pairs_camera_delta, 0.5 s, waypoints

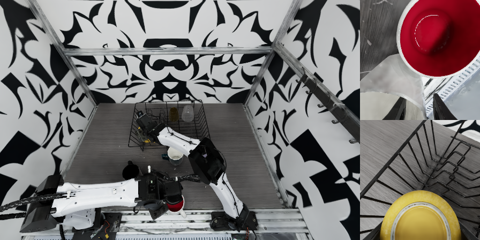R -197 60 839, -39 -1 92, 82 -46 34, 81. L -94 360 613, -1 64 77, 51 67 -54, 34. Camera 802, 1 -62 -78

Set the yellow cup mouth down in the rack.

R: position x=+4 y=+5 z=+0 rotation rx=-1.0 ry=-0.4 rz=+0.2 grip=-23 | L: position x=+2 y=+3 z=+2 rotation rx=-0.2 ry=+0.3 rz=-0.8 grip=-1
